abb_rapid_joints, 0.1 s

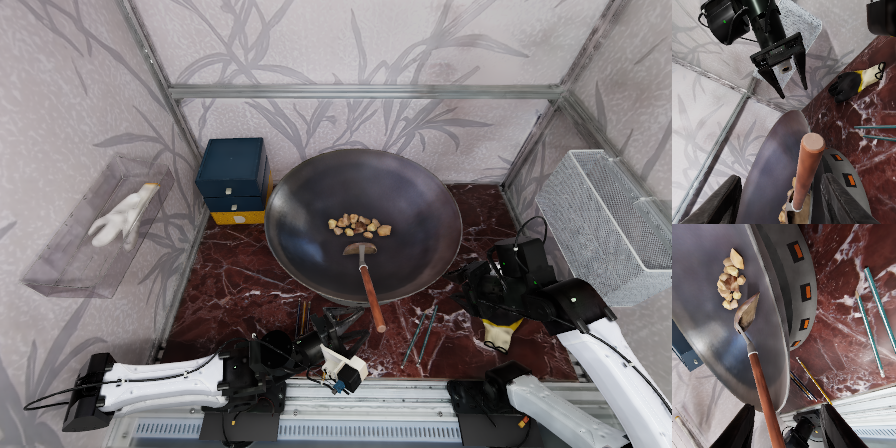R joints 21 49 57 -62 -17 83, 192 -184 237, 45 47 -76, -69 -36 -62, 44. L joints -78 34 17 17 -17 61, 99 28 258, 46 -89 -1, -42 -21 -88, 56. Camera -117 70 881, 60 1 -80, 1 -100 -1
T_ROB_R: MoveAbsJ [20.8,48.5,57.4,-62.1,-16.6,83.4], vmax, fine, tool0;
T_ROB_R: g_MoveTo 44.3;
T_ROB_L: MoveAbsJ [-77.9,34.2,17.1,16.9,-16.9,61.4], vmax, fine, tool0;
T_ROB_L: g_MoveTo 55.5;

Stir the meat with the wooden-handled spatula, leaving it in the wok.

T_ROB_R: MoveAbsJ [20.7,49.0,57.3,-62.5,-16.9,82.9], vmax, fine, tool0;
T_ROB_R: g_MoveTo 44.4;
T_ROB_L: MoveAbsJ [-78.0,34.2,16.9,17.6,-17.2,61.6], vmax, fine, tool0;
T_ROB_L: g_MoveTo 56.4;
